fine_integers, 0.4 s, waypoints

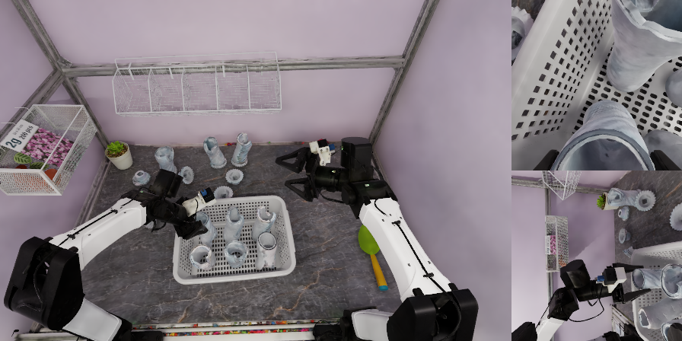R 333 -135 324, 42 86 -29, -3 -31 -95, 88. L 314 119 115, 23 -46 -86, -89 -46 2, 59. Camera -116 -50 876, 64 -1 -77, -3 -100 -1
33328,-13544,32368,-18569,3304,-3868,8846,31363,11909,11534,23766,-14297,6474,5896

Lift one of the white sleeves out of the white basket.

33067,-13485,32628,-18446,3641,-3644,8880,29694,12818,16049,24048,-14221,5218,1757
